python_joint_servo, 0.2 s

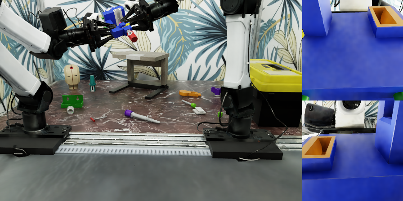R joints 39 95 94 -52 -62 11, 208 50 333, -33 87 -36, 57 -11 -81, 28. L joints -18 51 19 53 61 -76, 184 89 312, 15 -97 17, -54 6 84, 26. Camera -658 -73 354, 95 4 -32, 4 -100 0
right.servo_j([0.681, 1.649, 1.646, -0.906, -1.077, 0.193])
right.gripper.move(0.028)
left.servo_j([-0.313, 0.893, 0.338, 0.920, 1.062, -1.321])
left.gripper.move(0.026)

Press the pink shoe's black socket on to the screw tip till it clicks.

right.servo_j([0.680, 1.639, 1.632, -0.891, -1.073, 0.206])
right.gripper.move(0.040)
left.servo_j([-0.310, 0.891, 0.339, 0.920, 1.060, -1.320])
left.gripper.move(0.000)
